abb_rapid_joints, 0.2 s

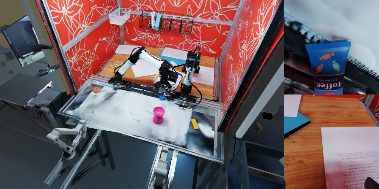R joints 3 82 17 39 10 1, 355 -318 80, 89 -15 -44, -13 -99 7, 95. L joints -96 128 109 -74 1 50, -48 -116 61, 0 4 -100, -57 82 4, 87. Camera -1101 -305 1031, 68 24 -69, 33 -95 0
T_ROB_R: MoveAbsJ [3.1,81.8,16.7,38.8,9.9,0.9], vmax, fine, tool0;
T_ROB_R: g_MoveTo 95.4;
T_ROB_L: MoveAbsJ [-95.5,128.3,109.1,-73.8,1.0,49.9], vmax, fine, tool0;
T_ROB_L: g_MoveTo 87.0;

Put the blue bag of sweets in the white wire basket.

T_ROB_L: MoveAbsJ [-97.1,132.2,107.8,-67.4,0.9,47.3], vmax, fine, tool0;
T_ROB_L: g_MoveTo 86.3;
